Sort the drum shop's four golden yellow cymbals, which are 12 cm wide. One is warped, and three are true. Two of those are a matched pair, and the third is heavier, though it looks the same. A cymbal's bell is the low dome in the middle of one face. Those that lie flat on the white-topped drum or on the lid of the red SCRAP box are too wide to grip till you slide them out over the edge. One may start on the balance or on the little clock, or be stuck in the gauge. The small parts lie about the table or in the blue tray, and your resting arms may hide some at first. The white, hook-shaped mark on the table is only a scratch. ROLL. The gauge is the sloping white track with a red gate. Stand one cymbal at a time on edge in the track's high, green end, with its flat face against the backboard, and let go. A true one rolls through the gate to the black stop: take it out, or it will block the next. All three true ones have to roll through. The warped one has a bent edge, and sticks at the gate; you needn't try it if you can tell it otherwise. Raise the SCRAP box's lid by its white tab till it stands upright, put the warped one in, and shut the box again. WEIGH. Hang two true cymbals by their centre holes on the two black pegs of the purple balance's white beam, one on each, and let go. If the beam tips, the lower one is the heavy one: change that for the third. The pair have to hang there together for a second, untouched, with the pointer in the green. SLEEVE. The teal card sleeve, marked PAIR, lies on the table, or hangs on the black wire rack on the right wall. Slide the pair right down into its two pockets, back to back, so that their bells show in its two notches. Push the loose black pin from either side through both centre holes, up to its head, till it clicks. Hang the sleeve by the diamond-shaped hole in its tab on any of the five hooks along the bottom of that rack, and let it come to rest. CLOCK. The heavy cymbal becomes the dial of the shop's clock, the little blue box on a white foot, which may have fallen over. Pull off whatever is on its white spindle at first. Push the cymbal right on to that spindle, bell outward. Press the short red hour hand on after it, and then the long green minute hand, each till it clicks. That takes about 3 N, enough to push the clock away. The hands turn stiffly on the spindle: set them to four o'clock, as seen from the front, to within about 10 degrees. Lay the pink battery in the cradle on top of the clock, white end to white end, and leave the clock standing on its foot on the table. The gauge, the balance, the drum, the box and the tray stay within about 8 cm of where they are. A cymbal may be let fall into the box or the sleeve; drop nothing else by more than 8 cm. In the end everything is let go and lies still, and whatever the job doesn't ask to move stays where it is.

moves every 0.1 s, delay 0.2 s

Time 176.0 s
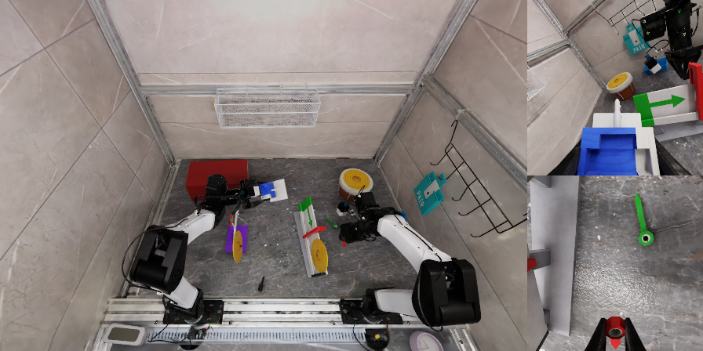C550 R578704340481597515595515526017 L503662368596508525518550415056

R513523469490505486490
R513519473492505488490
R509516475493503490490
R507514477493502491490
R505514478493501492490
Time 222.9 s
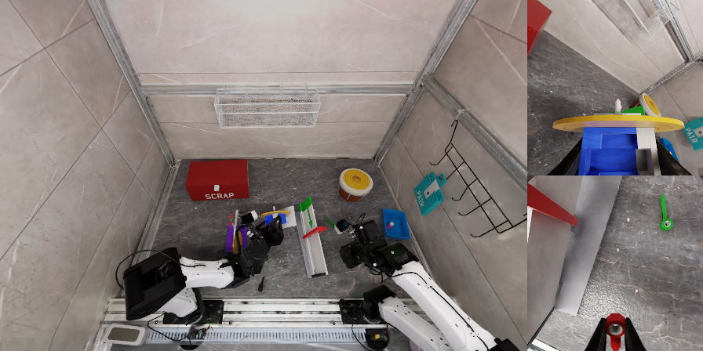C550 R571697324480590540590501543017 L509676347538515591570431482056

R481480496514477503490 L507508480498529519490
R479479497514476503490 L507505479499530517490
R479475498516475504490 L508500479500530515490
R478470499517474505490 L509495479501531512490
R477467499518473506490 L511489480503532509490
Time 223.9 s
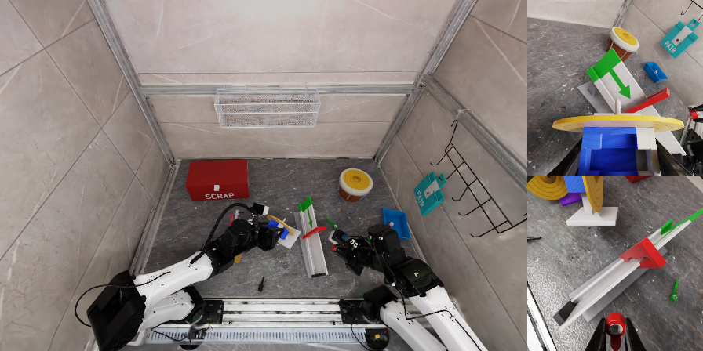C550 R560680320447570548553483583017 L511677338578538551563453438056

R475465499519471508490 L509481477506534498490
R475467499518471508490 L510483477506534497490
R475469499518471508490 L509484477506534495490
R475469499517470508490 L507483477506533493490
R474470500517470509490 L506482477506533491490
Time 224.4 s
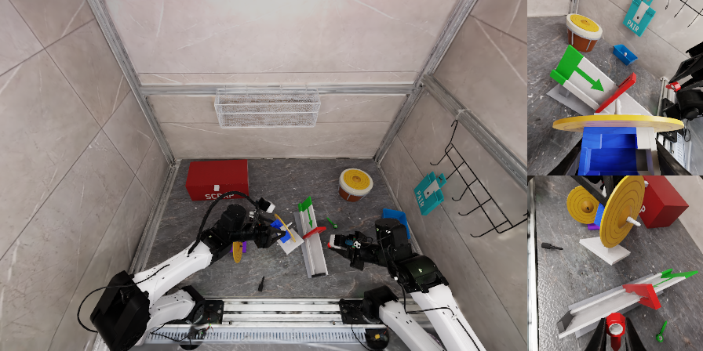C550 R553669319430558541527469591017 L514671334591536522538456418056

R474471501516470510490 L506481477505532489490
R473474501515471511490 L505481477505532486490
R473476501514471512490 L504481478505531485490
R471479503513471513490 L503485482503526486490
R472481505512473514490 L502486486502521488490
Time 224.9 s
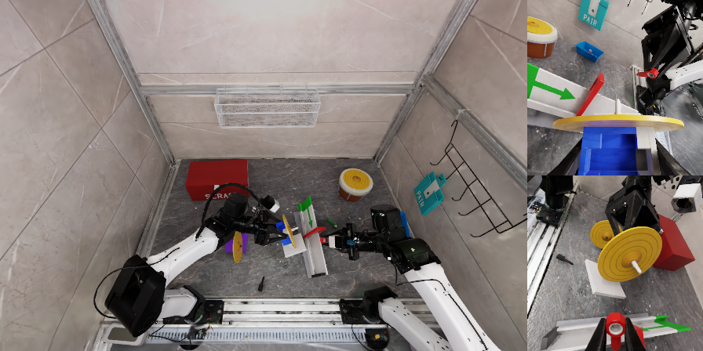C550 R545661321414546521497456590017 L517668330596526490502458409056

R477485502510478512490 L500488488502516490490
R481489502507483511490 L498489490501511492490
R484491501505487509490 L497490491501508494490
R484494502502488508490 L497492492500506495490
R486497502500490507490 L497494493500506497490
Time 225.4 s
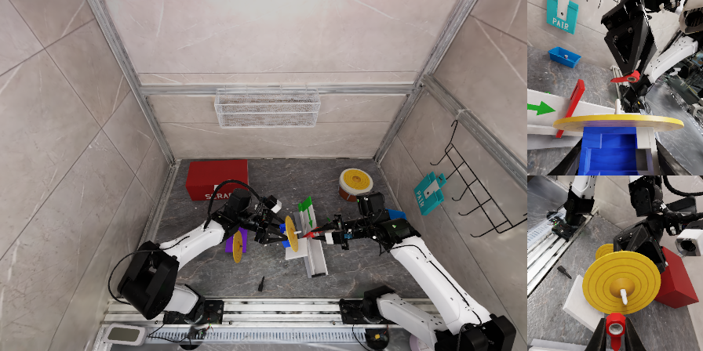C550 R537659324407537503482448584017 L518666329596518477486460409056

R488497502500491507490 L497495494499505497490
R491495500500493506490 L497496494498505498490
R492496500500494505490 L497496493498505498490
R492498500498495504490 L497496494498504498490
R492500500497495503490 L498497495498503499490
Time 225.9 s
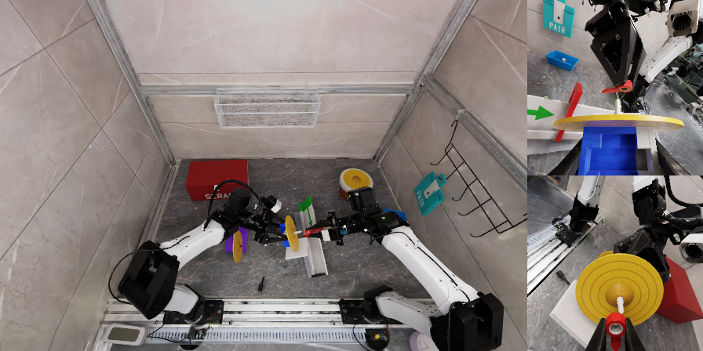C550 R534660326406535496478448583017 L518666328595517476484462409056

R493500500497496503490 L499499497
R495498499498496503490
R496496497499497504490
R496496497499497504490
R496497497499497503490
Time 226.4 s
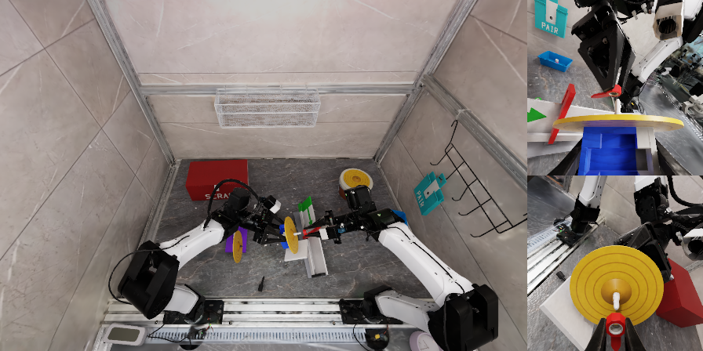C550 R533661327406534494476449583017 L518665327595515472480460410056

R497497496498497503490
R497498497498498503490
R498499498
hold
R500502499
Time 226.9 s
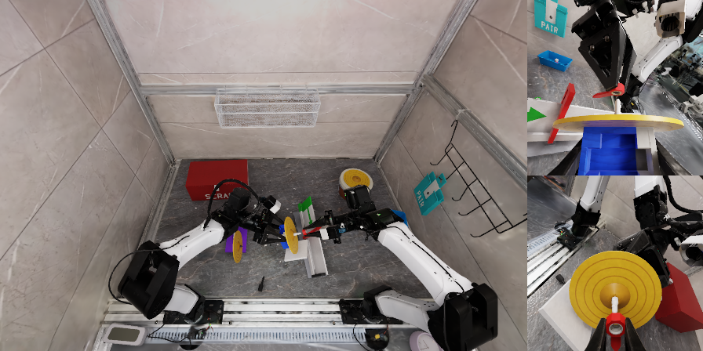C550 R532660326406532492475448582017 L518665327595515472480460411056

R501503499
R501504499
R501504500
R501504500
R501502500
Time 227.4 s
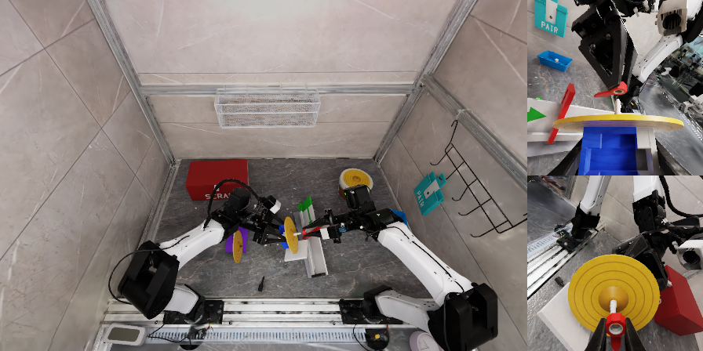C550 R532659326405531491476448582017 L518665327595515472480460411056

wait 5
R500501500
hold
R499502500500501498490
R498502501
R498502501
R497502501
R497502502502501497490
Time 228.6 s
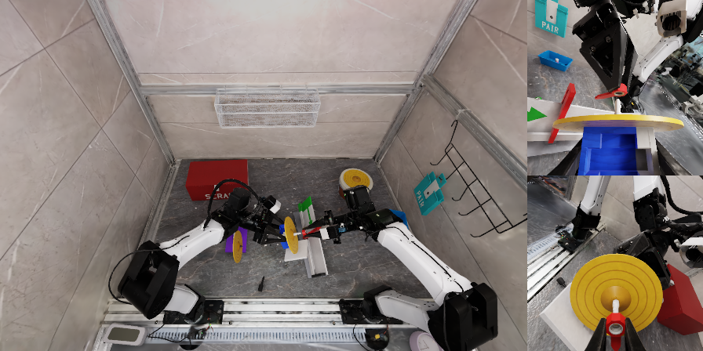C550 R532660325405531491476450583017 L518665327595515472480460411056

R496502502503501497490
R497501502503501497490
R497501502503501498490
R498500503503501498490
R498500503503501499490
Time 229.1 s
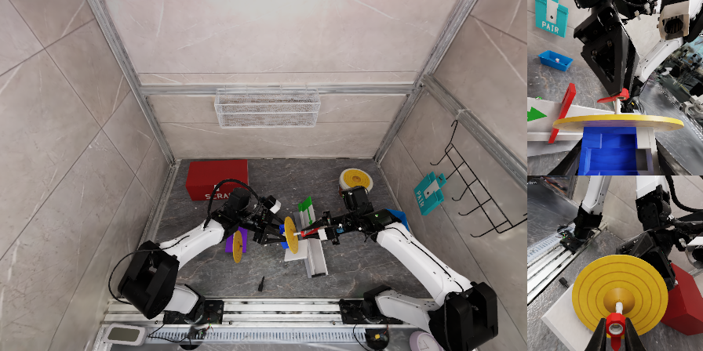C550 R531661325406533490474452584017 L518665327595516472480460410056

R498500503503501499490
R498500504503501498490
R497501504503501498490
R497501504503501498490
R496500503502501498490
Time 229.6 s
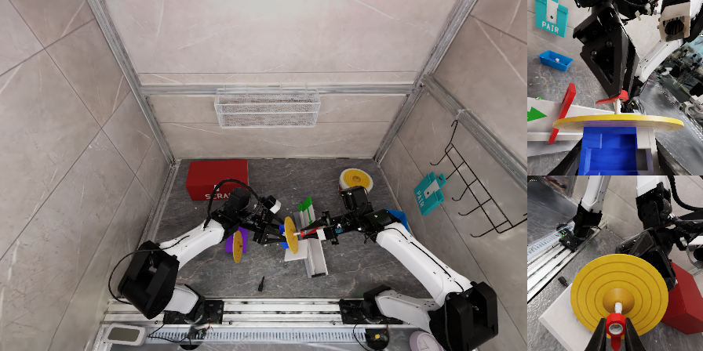C550 R530661325406534491474451583017 L518665327595516472480460410056

R495500503
R495500501
R495500500501500499490
R497500500
hold
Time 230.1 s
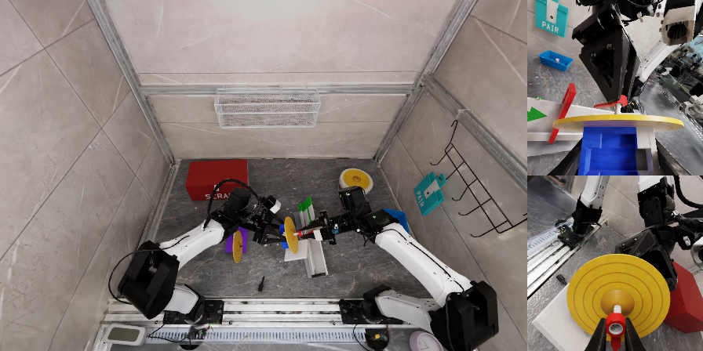C550 R529662326407536492474450583017 L518665327595516472480460410056

hold
hold
R497497502501500501490
R495496504501501503490
R493497505501501504490
R491498504501501506490
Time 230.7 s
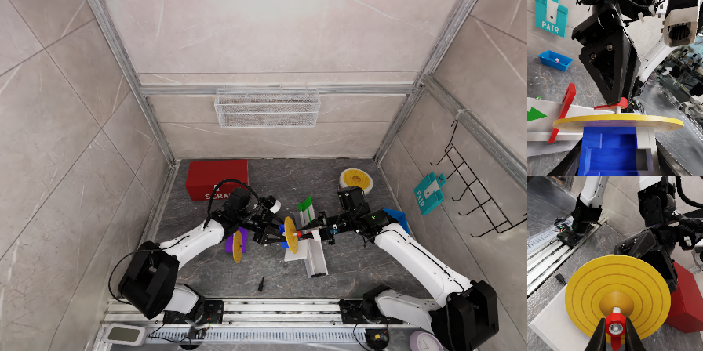C550 R528662326407536492474450583017 L518665327595515472480460410056

R490500503500500505490
R490501502500500505490
R490501502501500504490
R489502501501500503490
R488503501
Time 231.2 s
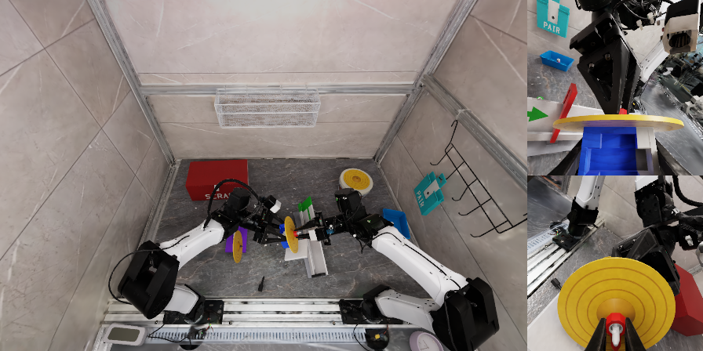C550 R525664326406532493477450584018 L518665328595516473481460410056

R486504499 L501499498
R485506497 L502498498
R485507496501498500490 L504498498503501498490
R487507495501497500490 L505497497505501498490
R488506494501496500490 L507495497506502498490
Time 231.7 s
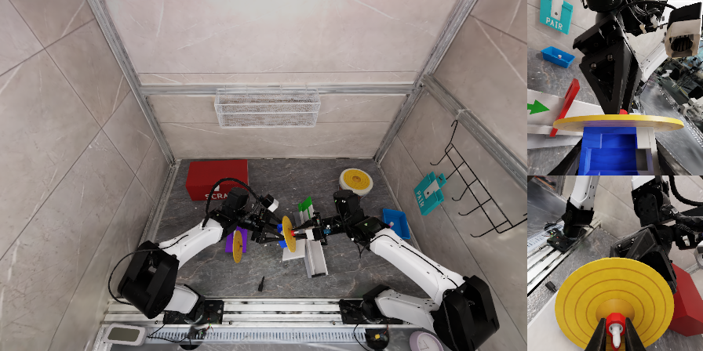C550 R523665327405531495479451585018 L516666328595516473483455412056

R489505494501496500490 L508494498506502497490
R490505493501495500490 L508493498506501497490
R494504493501495500490 L508493498507501497490
R497504492500495499490 L508493498507501497490
R501501493501495500490 L508493498507501497490
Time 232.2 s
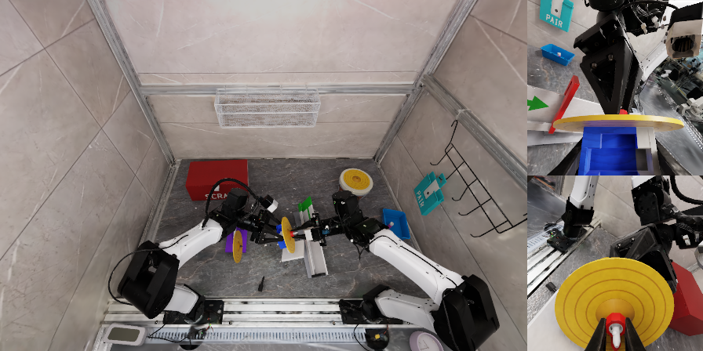C550 R523665327405531495479452585018 L515667328595516473483454413056

R505498494501496500490 L508493499507501497490
R506496496501496500490 L507492499507501497490
R505494498501498500490 L506492499506501497490
R504495499 L505493500505501497490
R502496499 L503494500504501498490
R501497499 L502495500503501498490
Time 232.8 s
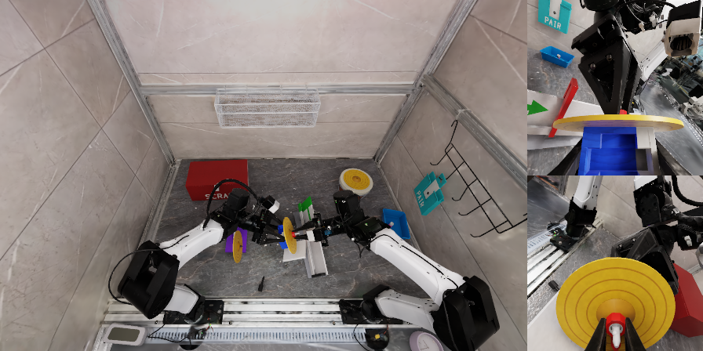C550 R524665326405532494478451584018 L517666327595516473482458411056

R501498499 L501496500
R501498499 L501497500
R501498499 L501497500
R500499498 L501497499
L501498500
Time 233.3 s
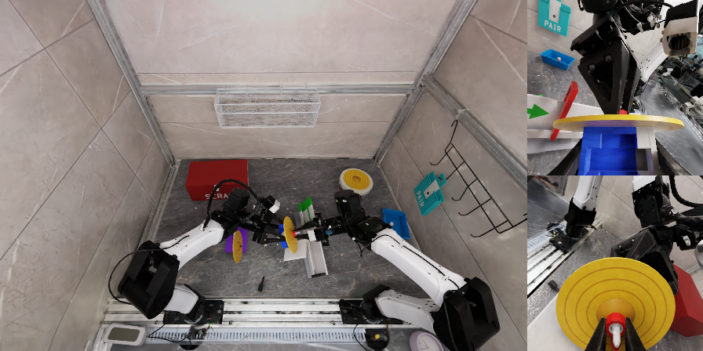C550 R525664326405531494478450584018 L517666328595516473482459411056

L501498500
R500499499
R500499500
R500500500500500500490
R500500499
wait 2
R499502500500500499523
R499502500500500499523
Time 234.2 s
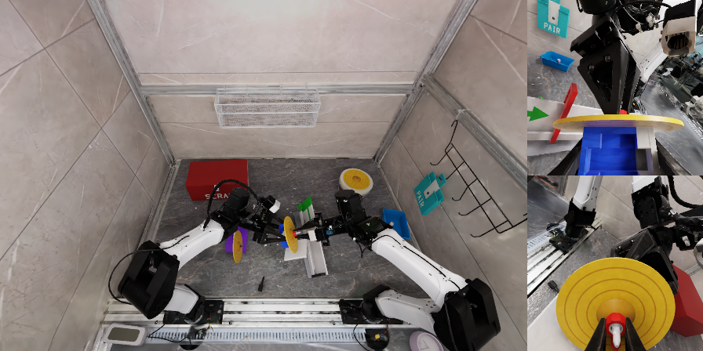C550 R525664326405531494478450584018 L517665328595515473481460410056

R499502500499500499520
L497505500497499502490
L496507500496499503490
L497507500496499503490
R501502499 L497507499496499502490
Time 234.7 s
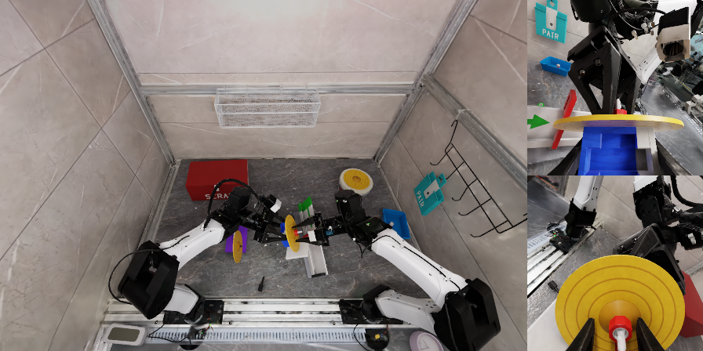C550 R525664326405531494478450584040 L518663327595514473479464409056

R502501497499499500500 L498506499497499502490
R507501494499497500500 L498505499
R512500492499496500500 L498505499
R518496493499496500500 L498504499
R521490494500496501500 L498504500
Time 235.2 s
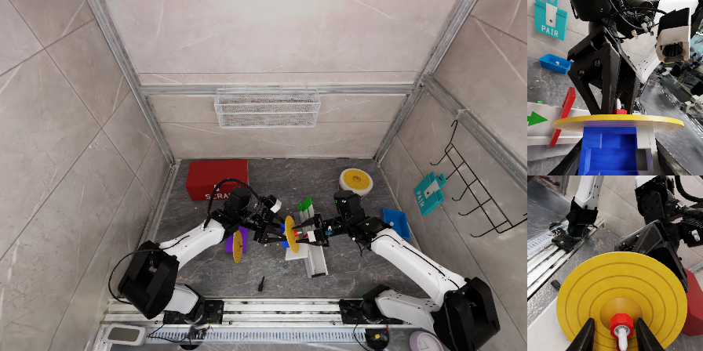C550 R526666325406533492476453585040 L518664327595515472480461410056

R522484497502497503500 L499503500
R522484498503497503500
R523486507502502501500
R523487517502506499500
R525490525500512498500
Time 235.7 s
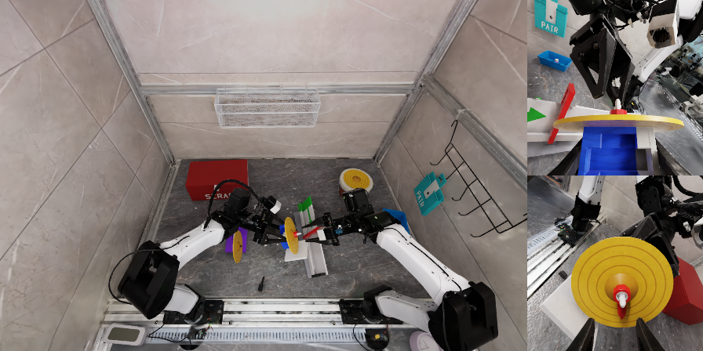C550 R534664327407536495477453585040 L518665327595515472480460410056

R527495530498515496500
R522498525497513496500
R523501527494515495500
R525504528492518494500
R521502523493515495500
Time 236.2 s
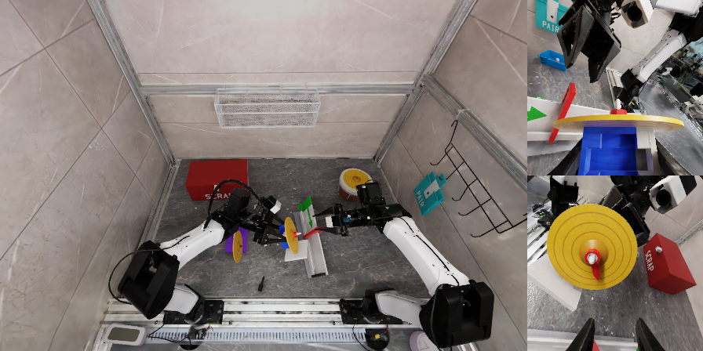C550 R543663337409540509489456589040 L518665327595516473481460410056

R523504524492517495500
R526506527491519494500
R532509530489523493500
R533511531489524493500
R532512528488524492500
